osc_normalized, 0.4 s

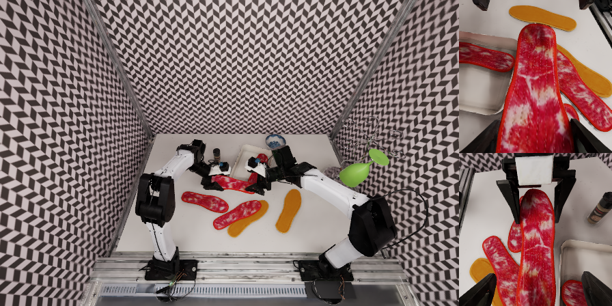R 308 -9 180, 13 80 -58, 99 -17 -1, 88. L 328 106 128, -13 -72 -68, -99 17 1, 75. Camera -116 69 889, 63 1 -78, 0 -100 -1

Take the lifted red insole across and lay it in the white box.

[0.029, 0.196, -0.238, -0.004, -0.010, -0.014, -0.90, 0.000, 0.000, 0.000, 0.000, 0.000, 0.000, 0.15]
